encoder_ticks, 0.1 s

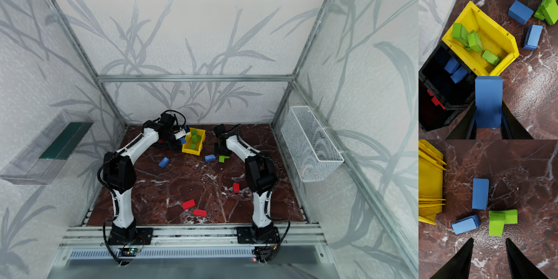R joints 22 115 92 -49 3 26, 427 -147 80, 30 6 -95, -8 -99 -9, 49. L joints -20 118 107 -53 8 39, 462 111 137, 33 -27 -90, -85 -51 -16, 31. Camera -119 -69 881, 63 -1 -77, -1 -100 0
2301,3362,3090,1495,2087,2347,49,1826,3396,3264,1442,2139,2496,31

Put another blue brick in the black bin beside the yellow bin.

2302,3375,3104,1474,2096,2363,49,1907,3474,3335,1514,2194,2846,7
